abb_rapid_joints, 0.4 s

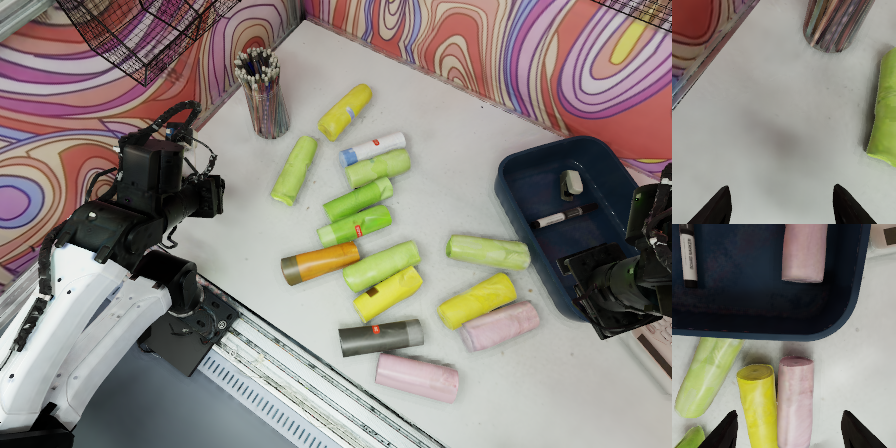R joints 15 94 82 -67 9 52, 334 -244 165, 23 -10 -97, -60 -79 -6, 64. L joints 14 26 23 -45 -11 -11, 179 378 114, 60 33 -73, 49 -87 1, 60. Camera 42 -5 699, 32 22 -92, 55 -84 -1
T_ROB_R: MoveAbsJ [15.3,94.2,82.3,-66.7,9.5,51.9], vmax, fine, tool0;
T_ROB_R: g_MoveTo 63.6;
T_ROB_L: MoveAbsJ [13.7,25.8,23.0,-45.1,-11.1,-11.3], vmax, fine, tool0;
T_ROB_L: g_MoveTo 59.6;

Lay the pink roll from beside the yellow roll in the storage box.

T_ROB_R: MoveAbsJ [30.3,78.0,58.9,-57.4,12.0,66.5], vmax, fine, tool0;
T_ROB_R: g_MoveTo 64.2;
T_ROB_L: g_MoveTo 60.6;
